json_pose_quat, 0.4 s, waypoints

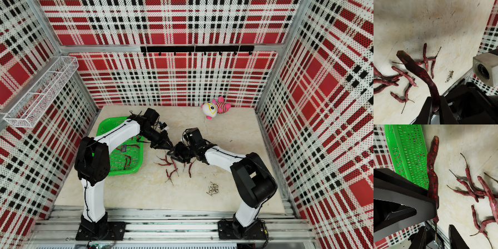R 310 9 120, 16 81 -56, -15 -54 -83, 27. L 355 15 124, -12 -69 -72, 0 -72 69, 9. Camera -127 -70 878, 64 0 -77, 0 -100 0
{"right": {"position": [0.310, 0.009, 0.120], "rotation": [0.469, -0.876, 0.106, -0.037], "gripper": 0.027}, "left": {"position": [0.355, 0.015, 0.124], "rotation": [0.372, 0.926, -0.021, -0.057], "gripper": 0.009}}

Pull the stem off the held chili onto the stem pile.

{"right": {"position": [0.312, 0.012, 0.121], "rotation": [0.470, -0.875, 0.105, -0.036]}, "left": {"position": [0.355, 0.014, 0.124], "rotation": [0.373, 0.926, -0.022, -0.057], "gripper": 0.005}}
